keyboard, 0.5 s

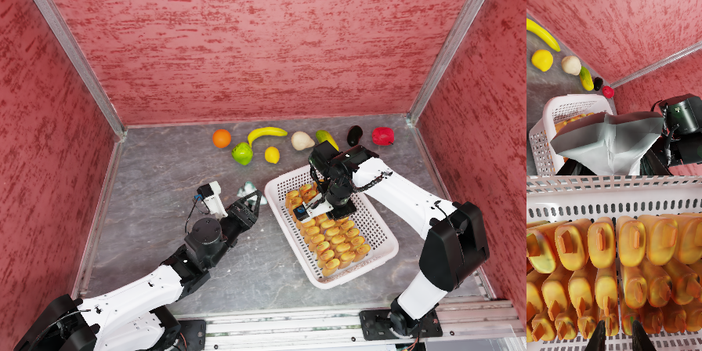R 173 767 388, -3 100 3, -38 -4 92, 18. L -38 666 382, 52 8 85, 44 -88 -19, 41. Camera 890, -1 83 56, 100 2 0

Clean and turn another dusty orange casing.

R> f19 k2 l1 L> x11
